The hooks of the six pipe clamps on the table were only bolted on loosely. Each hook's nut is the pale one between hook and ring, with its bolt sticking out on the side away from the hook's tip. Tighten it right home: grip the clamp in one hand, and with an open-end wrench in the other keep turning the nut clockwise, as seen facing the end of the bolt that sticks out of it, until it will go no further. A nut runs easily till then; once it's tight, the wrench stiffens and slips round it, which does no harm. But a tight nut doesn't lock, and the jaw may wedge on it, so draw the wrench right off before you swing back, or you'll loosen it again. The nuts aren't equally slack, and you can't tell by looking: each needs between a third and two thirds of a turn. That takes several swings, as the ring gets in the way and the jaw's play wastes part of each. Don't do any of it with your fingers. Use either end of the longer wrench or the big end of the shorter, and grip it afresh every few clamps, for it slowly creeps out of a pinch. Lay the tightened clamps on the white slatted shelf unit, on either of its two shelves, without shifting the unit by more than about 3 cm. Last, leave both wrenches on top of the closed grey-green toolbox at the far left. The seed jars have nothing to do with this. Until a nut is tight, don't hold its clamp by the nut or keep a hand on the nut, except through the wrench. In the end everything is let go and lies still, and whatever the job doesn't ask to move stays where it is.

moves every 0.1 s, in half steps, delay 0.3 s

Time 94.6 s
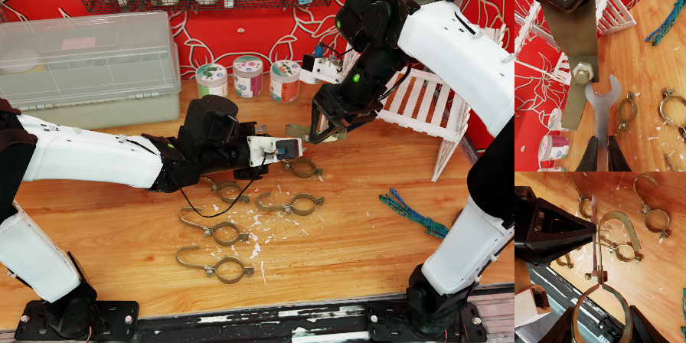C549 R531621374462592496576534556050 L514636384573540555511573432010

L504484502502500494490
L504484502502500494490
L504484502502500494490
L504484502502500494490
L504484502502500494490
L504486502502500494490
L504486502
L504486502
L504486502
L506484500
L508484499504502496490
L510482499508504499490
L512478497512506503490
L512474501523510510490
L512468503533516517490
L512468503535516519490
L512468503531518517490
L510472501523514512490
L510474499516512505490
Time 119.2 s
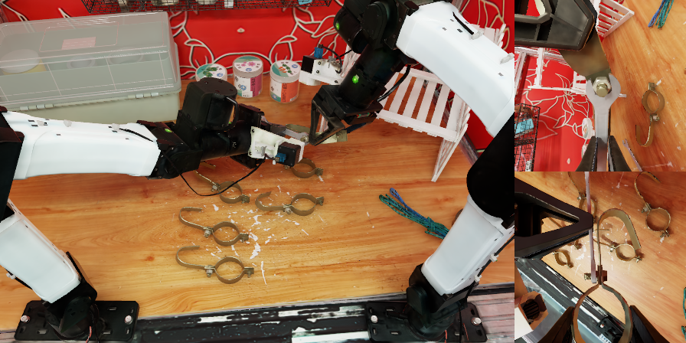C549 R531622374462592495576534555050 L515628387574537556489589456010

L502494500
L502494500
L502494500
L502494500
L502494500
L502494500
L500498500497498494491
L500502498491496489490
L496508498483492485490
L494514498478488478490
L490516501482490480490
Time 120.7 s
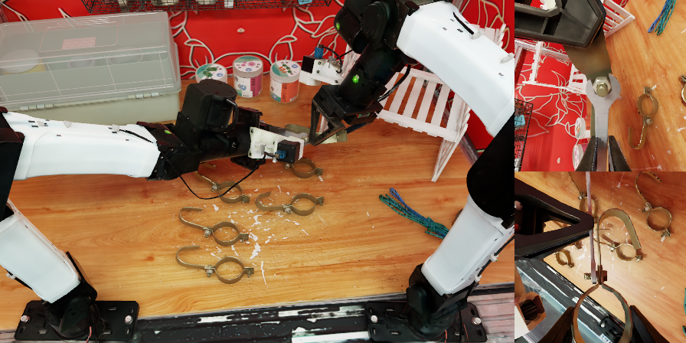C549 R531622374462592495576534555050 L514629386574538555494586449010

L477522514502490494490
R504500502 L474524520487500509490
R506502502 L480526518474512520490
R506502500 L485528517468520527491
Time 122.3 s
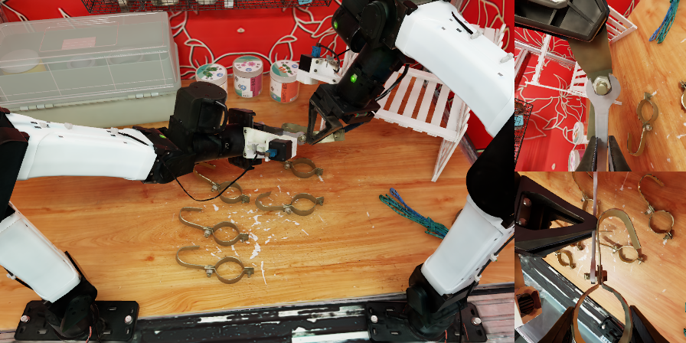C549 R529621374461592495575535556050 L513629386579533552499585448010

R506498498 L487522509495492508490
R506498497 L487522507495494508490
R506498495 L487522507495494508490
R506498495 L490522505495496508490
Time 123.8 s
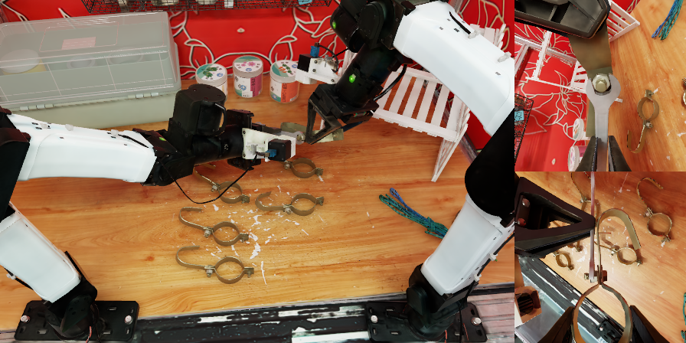C549 R529622375461592496575534557050 L513630387578532554501585448010

R505498492 L492518503498498506490
R502498494 L492518503498498506490
R502498494 L492516503498498506490
R502498494 L492516503498498506490
R502498494 L494516503498498506490
R502498494 L494516503498498506490
R502498494 L494516503498498506490
R502498494 L494516503498498506490
R502498494 L494514503498498506490
R502498494 L494514503498498506490
R500498494 L494514503498498506490
R500498494 L494514503498498506490
R500498494 L494514503498498506490
R500496494 L494514503
R498496496 L496510504
R475490510507498515490 L526486482502514494490
R462488523514496519490 L543474469505522488490
R462488525514496519490 L542474471505522488490
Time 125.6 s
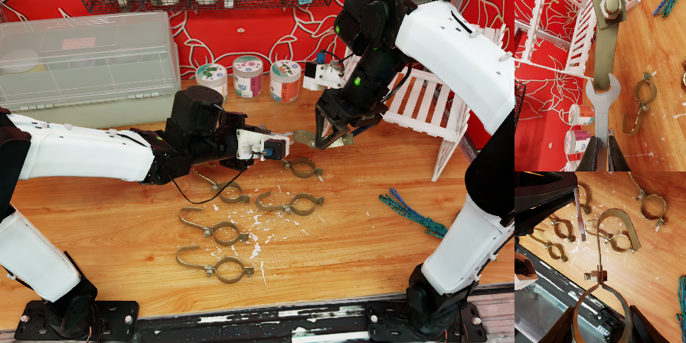C549 R535623371469595492579530553050 L506635391569539561501584445010

R466490523512498519490 L536474477505518488490
R472492520511498515490 L525476488503512490490
R479494514509498511490 L515480493503508492490
R487498509505498506490 L508484499502504494490
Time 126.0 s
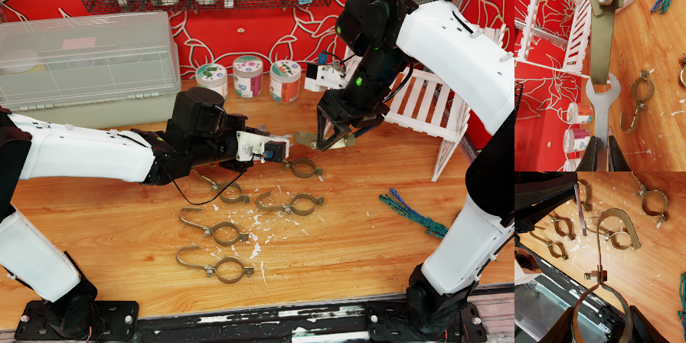C549 R534623371468595492579531553050 L507635390570540560499584445010

R494502505 L506488500
R500504502 L502490502
R502504500 L500494504
R504504500 L500496502
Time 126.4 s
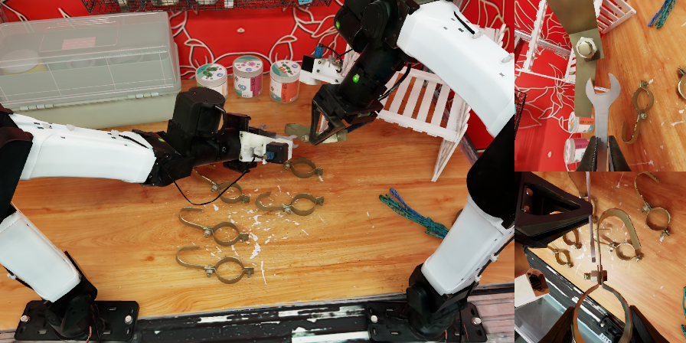C549 R531621374462592496576534555050 L510633388575536556499584446010

R504502500 L500496502
R504502500
hold
hold
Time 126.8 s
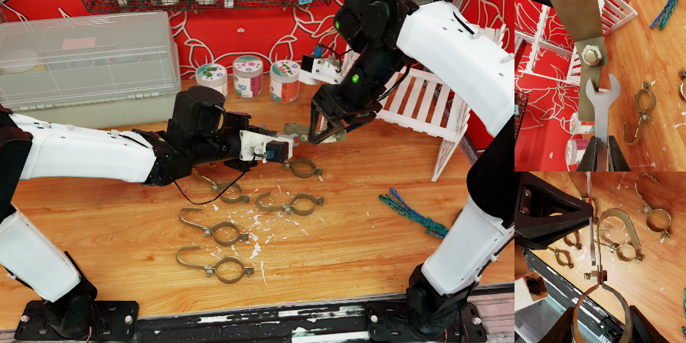C549 R530622374462592496576534555050 L511633388575535556500585447010

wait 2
R506502500502502498490 L492500497
R512502503504506496490 L485498493
R525504508510514495490 L461494491498496500490
R537500517519520493490 L437490489498494500490
R548496524527528492490 L414492491496492500490
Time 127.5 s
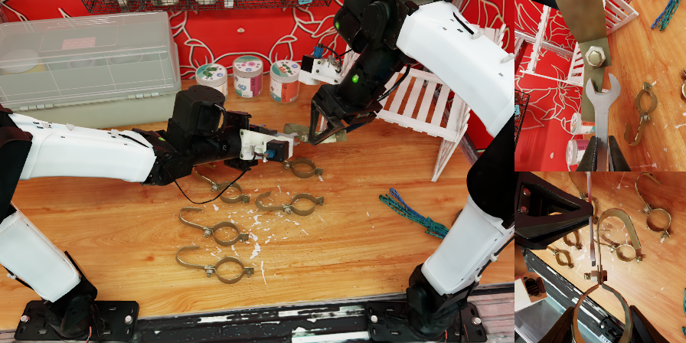C549 R531622374462592495576534555050 L511632389575535556500585447010

R550496532529530492490 L402502498492488501490
R547498534529530490490 L408512498490490503490
R545498538529530490490 L410520499488490503490
R543500540529530490490 L410522499486490503490
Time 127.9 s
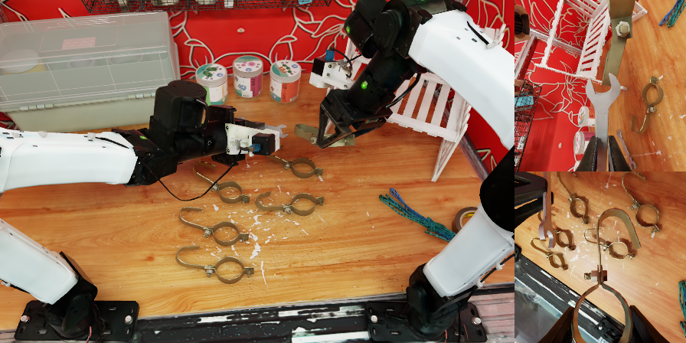C549 R535623373464593503581530551050 L503627389574531560505586449010

R545498540529532490490 L407524502486490501490
R535494537525526492490 L432524496486494503490
R537492539527526492490 L436526495486496501490
R539494541529528492490 L432526494486496501490
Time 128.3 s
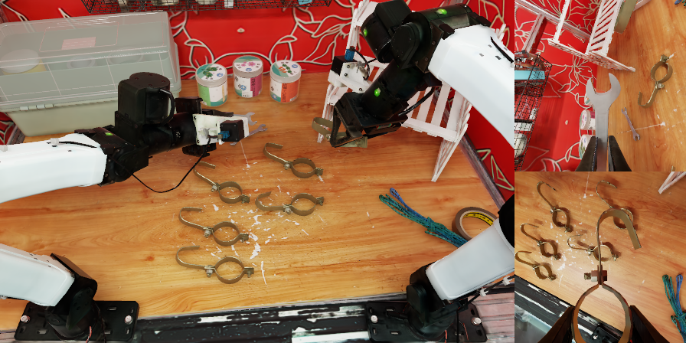C549 R542624375468593517587522543050 L488624392569531566511585449010

R547494542531532492490 L416520501486492499490
R537490539527526492490 L434520495488494501490
R537486541529528492490 L441522491488496501490
R539488543531528492490 L436520493488496501490
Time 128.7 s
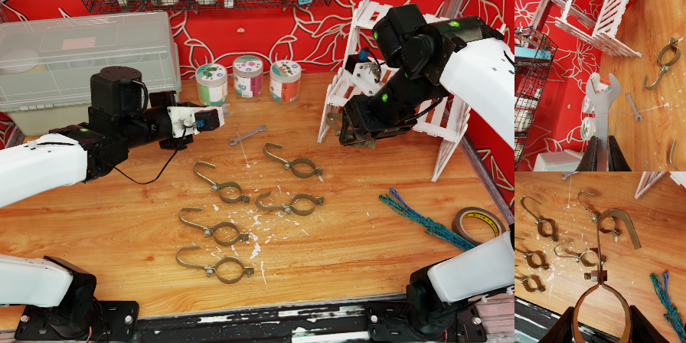C549 R547625377473592527592517535050 L476623395564532570516583447010

R547490544533532493490 L420516501488492499490
R541486541531528492490 L438512499490496499490
R544482546535532491490 L446506496492498497490
R552482550539538491490 L442498497492498497490
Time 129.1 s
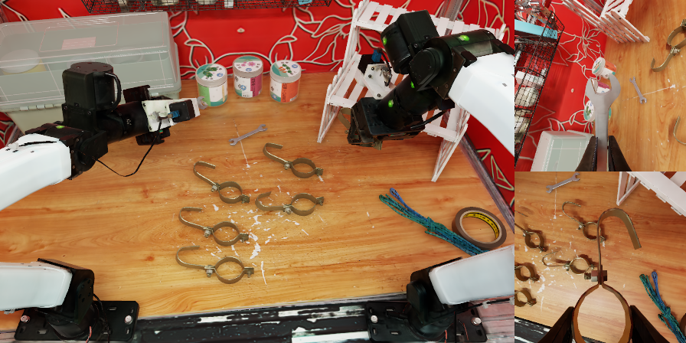C549 R551625378478590537595512527050 L464622398559533574522581446010

R550484546535536491490 L446494500496498498490
R560478551541540489490 L458492499496500498490
R566474556545544490490 L474498494496504498490
R575476558549550488490 L487504491494504498490
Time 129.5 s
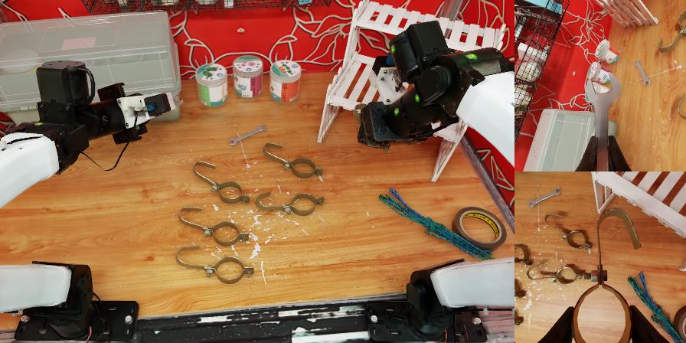C549 R556627380486587547598507517050 L452623400554535577527579445010

R579472559553554486490 L493508491494504500490
R581466563555554486490 L503510490494506500490
R583462561555554486490 L503510490496506500490
R566454556547544490490 L501510492
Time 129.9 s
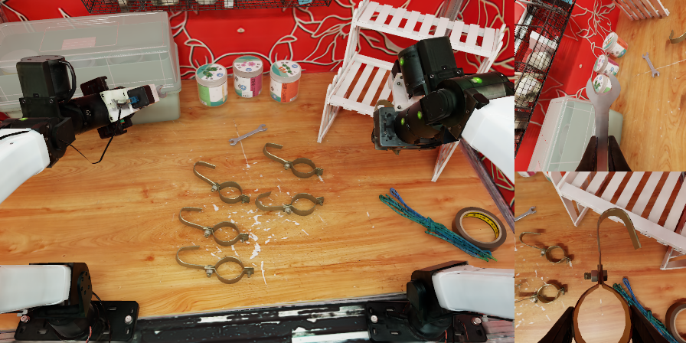C549 R564629382499581559600501501050 L447621401553534578529579446010

R560452551547540490490 L501510492
R556452547545538492490 L500510494
R561458541543538491490 L500508494
R551456536539532493490 L500506496
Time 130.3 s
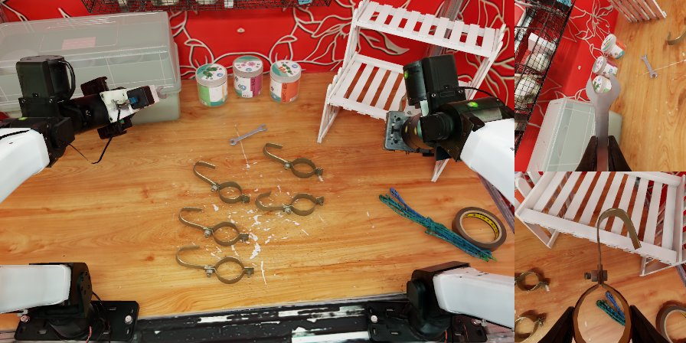C549 R573630387514572568599496483050 L447621401554534577528579446010

R545452534537530493490 L500504498
R540452531535528495490
R542454530535528495490
R542458528533528495490
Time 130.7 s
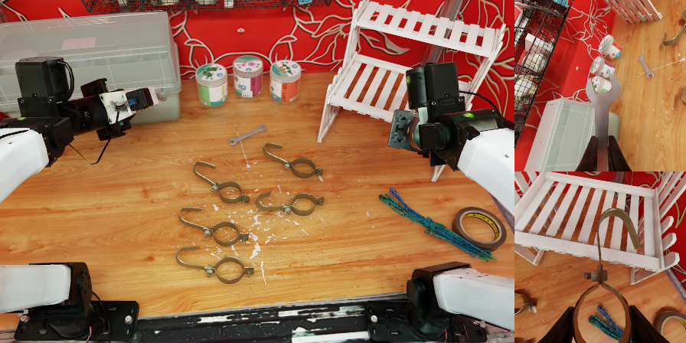C549 R578630389524565573596495473050 L447621400555535576528578444010

R540460525531526494490
R538458523531524494490
R538458523531524494490
R534458521526522496490
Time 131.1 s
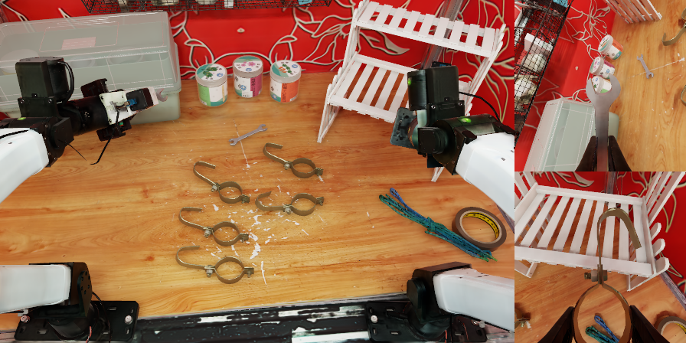C549 R581630391529560575594495467050 L447622400555535576528578444010

R529456518524520496490
R525456518524518496490
R523458516522516496490
R521460516522516498490
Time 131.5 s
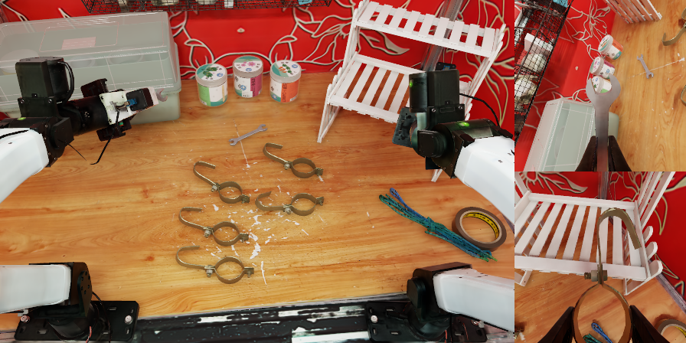C549 R583630392533557576593496463050 L447622400555535576528578444010

R521462516520516498490
R519466514518514497490
R515472511514510497490
R509480507510506499490
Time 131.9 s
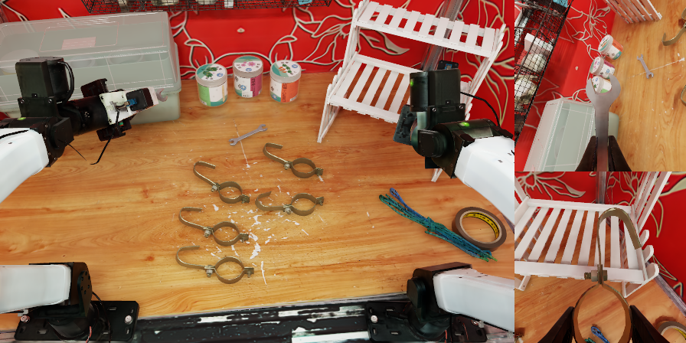C549 R584628393534554576592496461050 L447622400555535576528578444010

R506488504506504498490
R500494502
hold
hold
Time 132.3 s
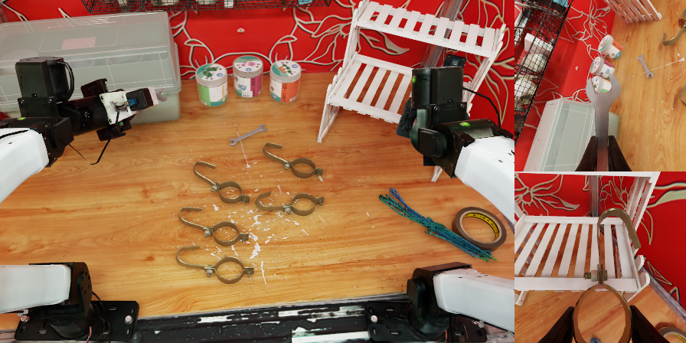C549 R586625394539549578590498456050 L447622400555535576528578444010

hold
hold
R501504510
R507508519
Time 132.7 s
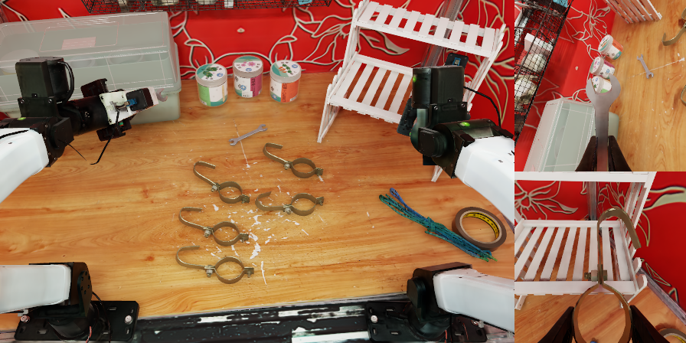C549 R586624394540548578589498455050 L447622400555535576528578444010

R515514543
R521518566500494502490
R521518584502490502490
R519510592504488502490
R509492585510486503490
R509486587512486503490
